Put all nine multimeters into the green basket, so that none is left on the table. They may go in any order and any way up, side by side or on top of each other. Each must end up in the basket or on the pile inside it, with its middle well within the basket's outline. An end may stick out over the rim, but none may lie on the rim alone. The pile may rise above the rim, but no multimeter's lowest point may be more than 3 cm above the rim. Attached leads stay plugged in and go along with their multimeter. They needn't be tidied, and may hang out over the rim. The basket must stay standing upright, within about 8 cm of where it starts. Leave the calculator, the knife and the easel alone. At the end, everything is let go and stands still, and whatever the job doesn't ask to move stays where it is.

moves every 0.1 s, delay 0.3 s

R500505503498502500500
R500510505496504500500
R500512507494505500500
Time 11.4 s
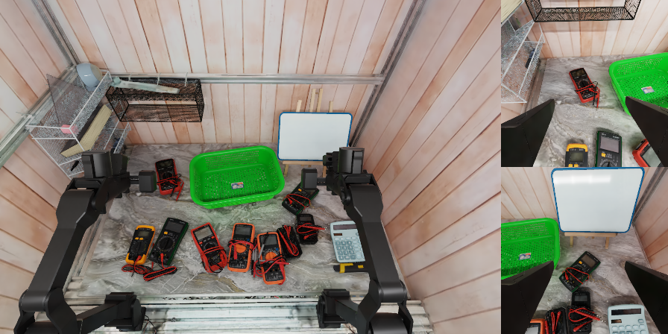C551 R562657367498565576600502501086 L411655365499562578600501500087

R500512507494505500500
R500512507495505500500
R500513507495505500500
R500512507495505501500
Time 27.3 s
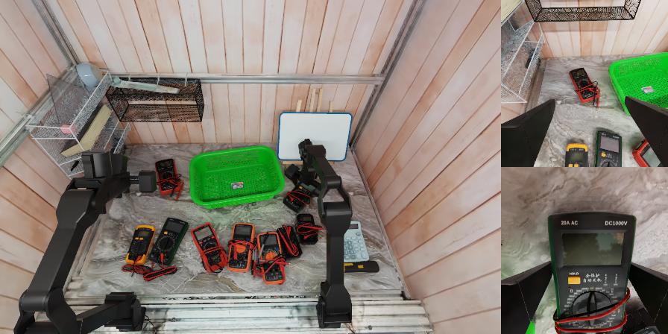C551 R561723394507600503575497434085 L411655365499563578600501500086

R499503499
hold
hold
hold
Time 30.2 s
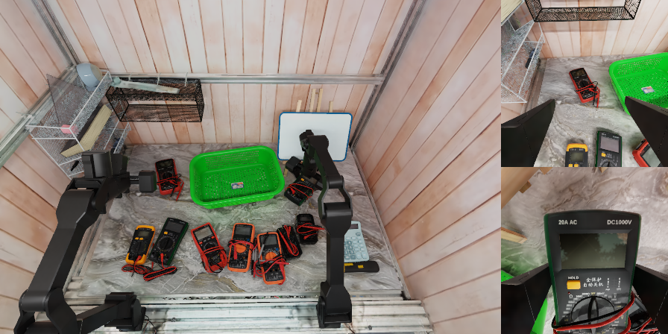C551 R561710394507600504575497434078 L411655365499563578600501500086

hold
hold
hold
hold
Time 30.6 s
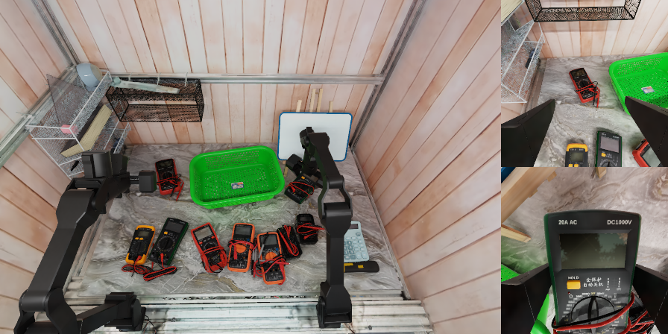C551 R561707394508600505575497434078 L411655365499563578600501500086

R499495500502499499490 L504504498499499500500
R498489501503498497490 L508508496498498500500
R497485501504498496490 L510510495497497501500
R496485502504498496490 L510510495497497501500
R496485501504498497490 L509509495497497500500
R497486502504498497490 L510510495497497500500
R497486502504498497490 L510509495498497500500
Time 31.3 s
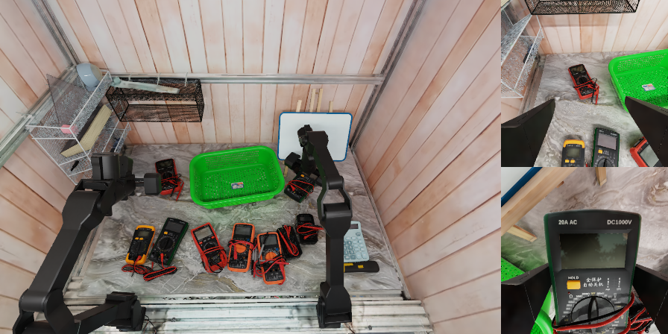C551 R560703395512599509577497436078 L414658364496565576600502503086

R496485502504498496490 L510509495498497500500
R495486502504497496490 L509509495497497500500
R494486503504497496490 L509509495497497501500
R491490503504496497490 L510510494497497501500
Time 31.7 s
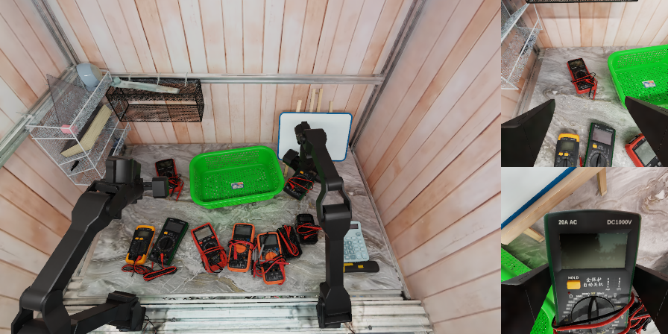C551 R558698395516598514578496438078 L418662362493567574600503507086

R489491504504495497490 L510510495497497500500
R487494504503495496490 L510510495497497500500
R487494504504496496490 L509510495498497500500
R488494504504496497490 L510509495498498500500
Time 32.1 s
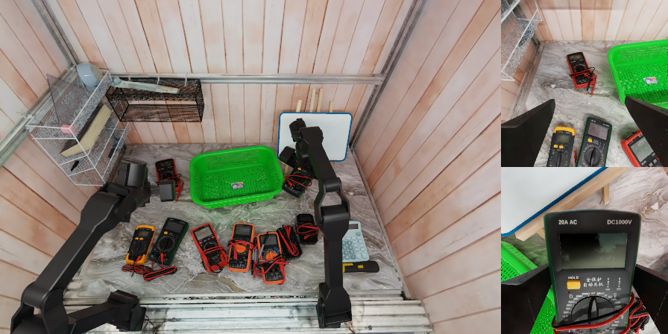C551 R555693396519596520581496442078 L422666360490570571599504511086

R487495504503496497490 L509510495497498500500
R487494504503495497490 L510509495497498500500
R488495504503494497490 L510510495497499500500
R487495504503493497490 L510510495497500500500
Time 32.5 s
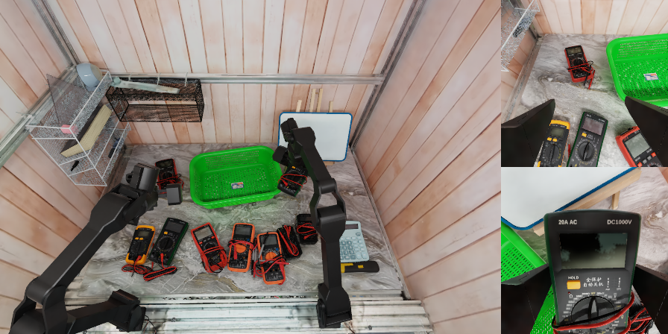C551 R550691398522594526584495447078 L426669358487572568599505514086

R487494504504493497490 L510510495
R487494504504495497490 L510509495497501500500
R487495504504496497490 L510510495497501500500
R487494504504495497490 L510509495497501500500
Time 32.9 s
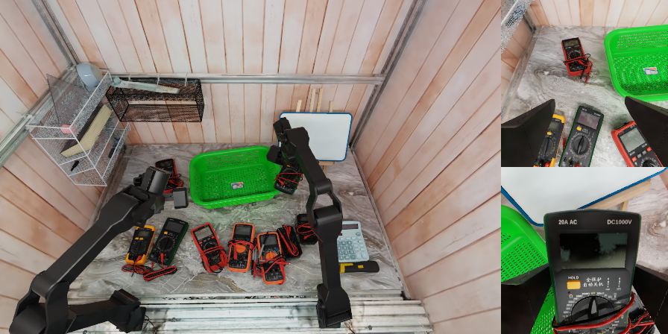C551 R545690400523592531588493454078 L430673356486575565599505515086

R487495505503493498490 L510509495497501500500
R487495505503493498490 L510509495497501500500
R487494504504495498490 L510510495496501500500
R487494504504495498490 L510510495495500500500
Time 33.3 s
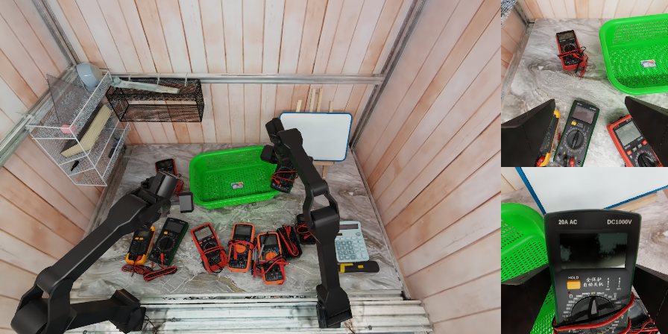C551 R540688401524589538591492460078 L434677354487577562599506513086

R486495504504494498490 L510509495495499500500
R487494504504494498490 L510509495494495499500
R487495504504494498490 L509509494492492499500
R487496504503494498490 L510509494492490499500
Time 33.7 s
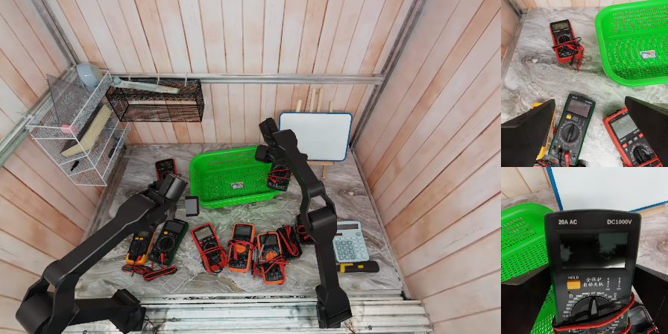C551 R533686403523587544595491469078 L438681351487581557599507512086

R486495504503494498490 L510509495493490499500
R486495505504495498490 L510509495495491499500
R487496505504495498490 L509508495496492499500
R486497505503494498490 L510509495497494499500
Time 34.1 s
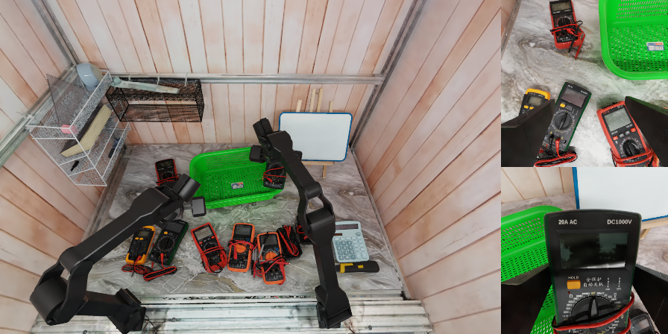C551 R529685405521584549596491475078 L442685349483586547597508522086

R486498504503494498490 L511509495497494500500
R487497504503494498490 L511509495497495500500
R486497504503494499490 L510508495498495499500
R486497504503494499490 L509508496499496499500
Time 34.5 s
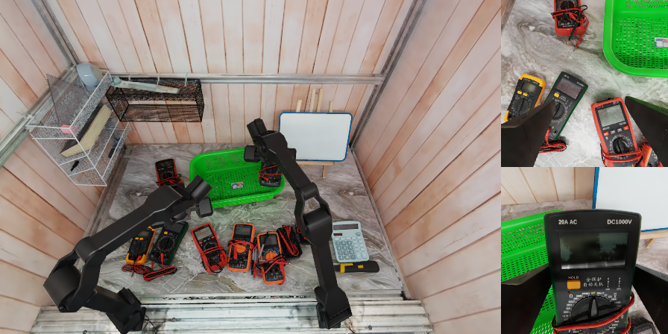C551 R523684406519582554598489482078 L446689347479589541595508531086

R486497505503495499490 L510509495498497500500
R488498504503495499490 L511509495498497500500
R489498503503496499490 L510509495499497500500
R492498502502497499490 L510508496500497500500
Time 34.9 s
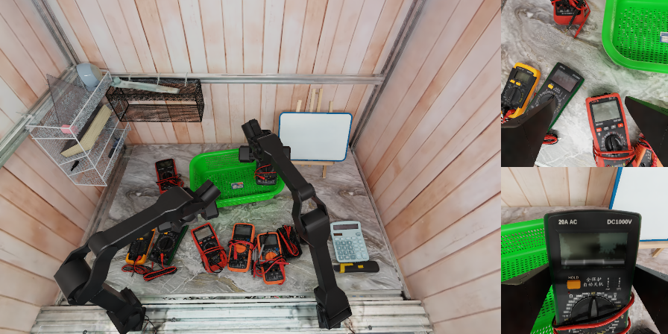C551 R518683408516579559599488490078 L449692345477590537593509537086

R495498502 L509509495
R498499502 L506505497
R498499501501499500490 L505505497500498500500
R497499501 L507506497500497500500
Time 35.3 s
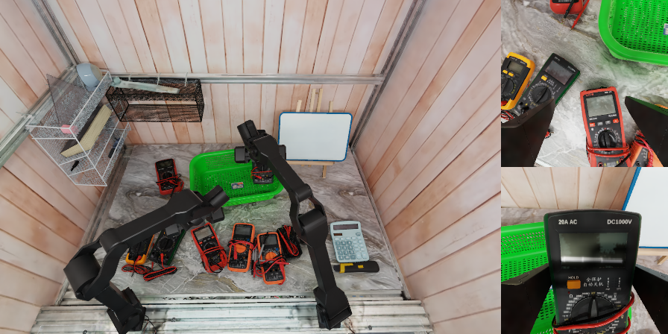C551 R514682409513577562599487495078 L454696343475590534591510540086

R498499501 L507506497
R498498501501499499490 L506505498499498500500
R498499501 L505505497
R496499500501498500490 L506505498
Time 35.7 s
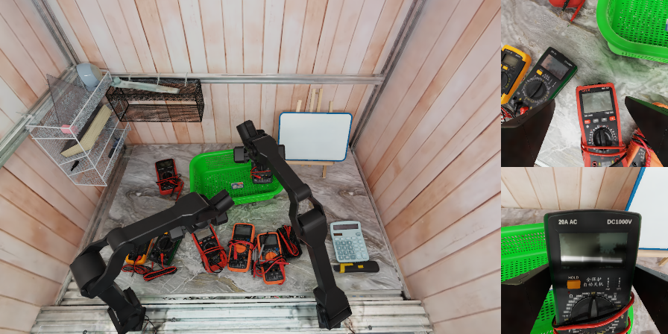C551 R513682410513577562599487495078 L456698342474590534590510542086

R496499501 L505504497500499500500
R496499501501498500490 L504503498
R496498502 L503502499500498500500
R496499501501499499490 L503502499
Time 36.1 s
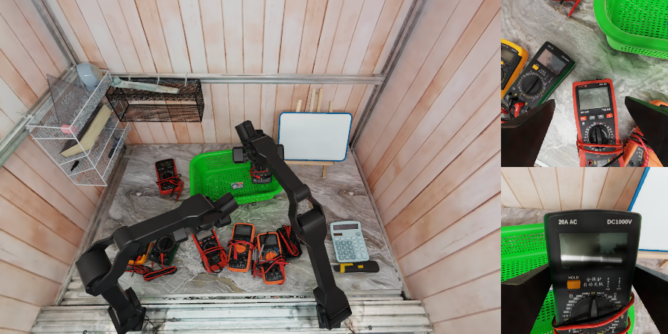C551 R512682410512577563599487497078 L458701341473591532589511544086

R496498501502499500490 L504502499
R496498501502498499490 L504502499
R496499502 L503503498500499500500
R496498502501498500490 L503503498
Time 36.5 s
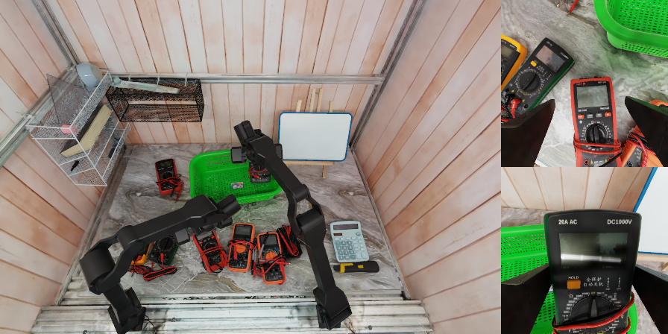C551 R510682410511576564599487499078 L459701340472591532588511545086

R495498501 L504503499
R496499501501498500490 L503503499500499500500
R497498501 L503503499
L504502498500499500500
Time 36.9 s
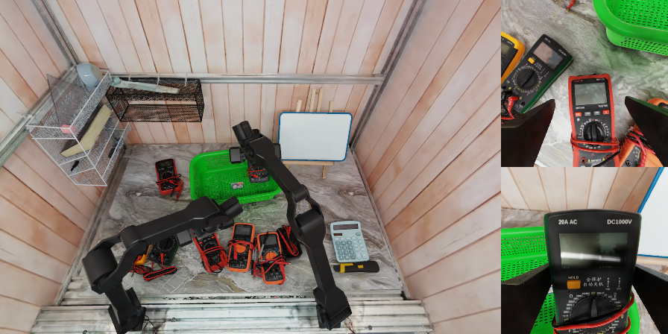C551 R509682411510575566599486501078 L461702340472591532588511546086

L503503498
L503503499499499500500
L503503499
L504502499500499500500
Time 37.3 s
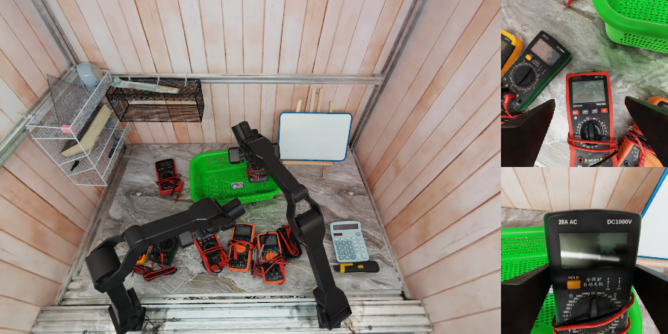C551 R508682411509575566599486502078 L462704339471591531588511547086

L502501499
hold
hold
hold
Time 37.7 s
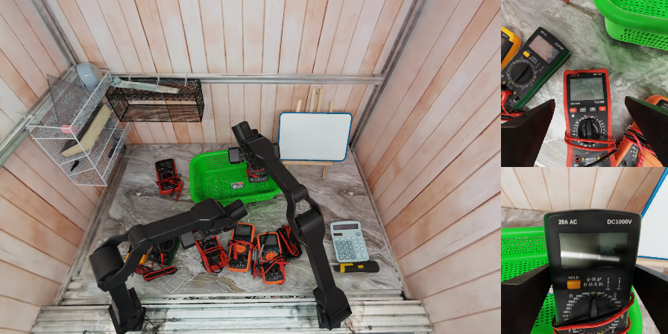C551 R508682411509574566599486502078 L463705339471591530587512548086

hold
R500506500 L501504496500498500500
R501512501498501499490 L502508491500497500500
R500514501 L502511489500496500500
R500514501498501500490 L502511490500497500500
R500515502498501500490 L501512492
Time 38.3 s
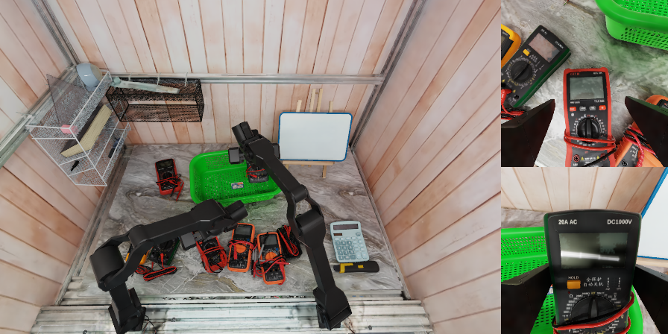C551 R508683411509574566599486502078 L463706338470591530586512549086

R501515502497501500490 L500514494500498500500
R501515501497501500490 L499513496
R500514501498501500490 L499511498
R501515501498501500490 L500508499
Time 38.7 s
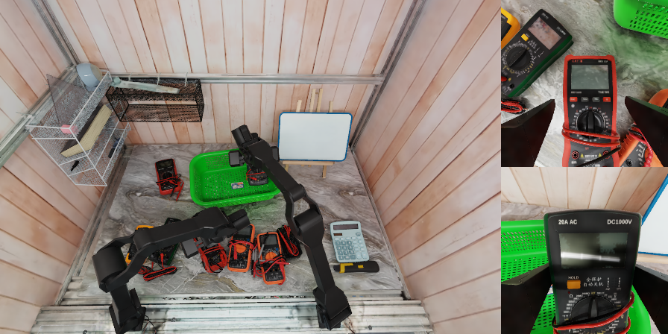C551 R508688412510576564599485501078 L464710334469591529584512552086

R501516501497501500490 L500506499
R500516501 L500504500
R500515501498501500490 L500504500
R501515501498501500490 L500505499
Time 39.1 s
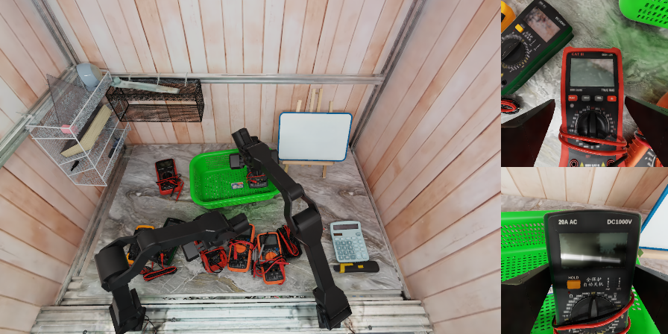C551 R508695412511578561599486500078 L464714333469591529584512553086

R500514501497501500490 L500505498
R500514501497501500490 L500505499
R500515502498501500490 L500504499
R500514502498501500490 L500505499
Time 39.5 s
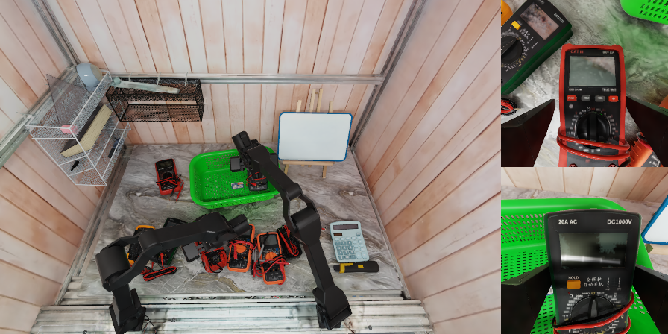C551 R509700412512580559599485500078 L464716333469591529584512553086

R501515501497501500490 L500505499
R501514501 L500505500
R500513501498501500490 L500504499
R500510501 L500502500
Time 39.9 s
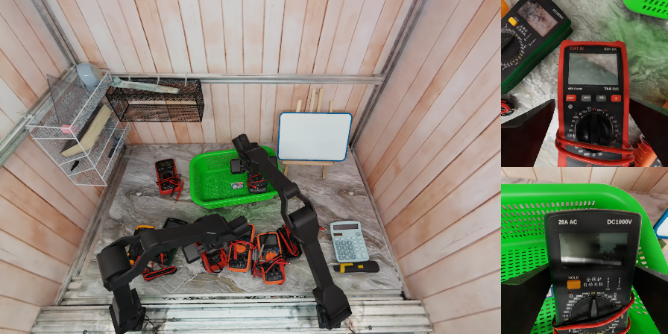C551 R509706413513582556599485498078 L463718333469591529584512553086

R500508501499501500490 L500503500
R501509500499501500490 L500503499
R500510500498501500490 L500503499
R500509500 L500504499
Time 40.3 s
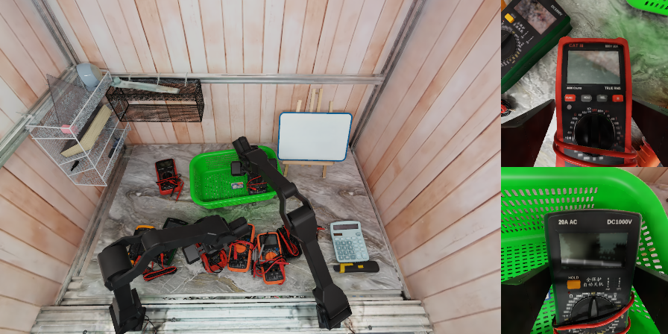C551 R509710413514583554599485498078 L463719333469591529584512553086

R501509501 L500504500
R500509500498500500490 L500503500
R500509499
R500508499
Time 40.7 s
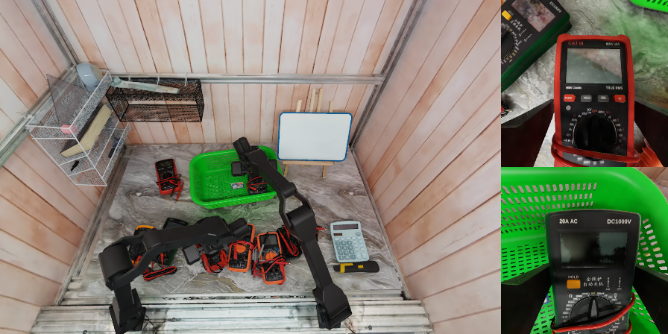C551 R510712414514583553599485496078 L463720333469591529584512553086

R499508499
R500506499498501500490
R500507499
R499507499
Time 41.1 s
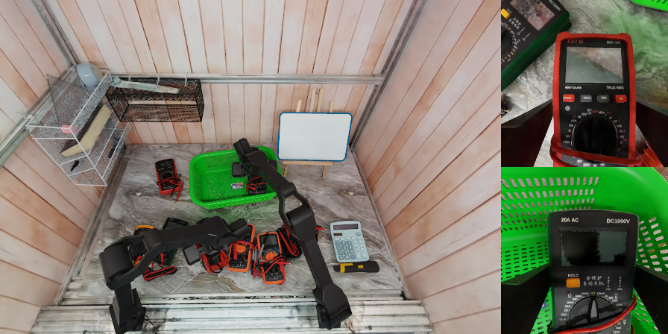C551 R510714414514584553599486496078 L463720333469591529584512553086

R499507499
R499507499
R500508499498500500490
R500508499
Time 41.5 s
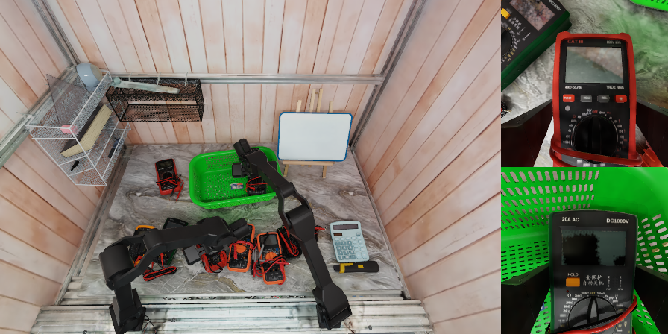C551 R510716414515584551599486495078 L463720333469591529584512553086

R499507499
R499508499
R499507499498500499490
R500508499
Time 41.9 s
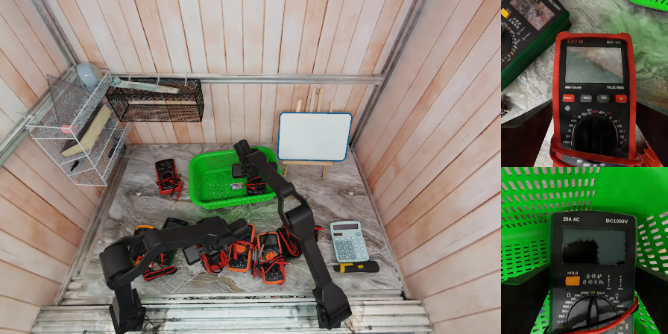C551 R510717414515585551599486495078 L463720333469591529584512553086

R499507499
R499506499
R499504499
R500503498
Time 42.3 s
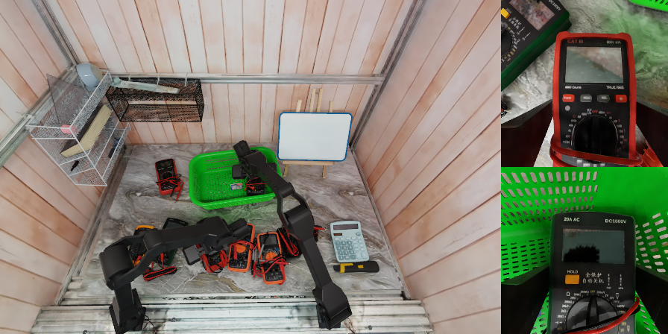C551 R510719414515585550599485495078 L463720333469591529584512553086

R500503498
R499503499
R500502499
hold
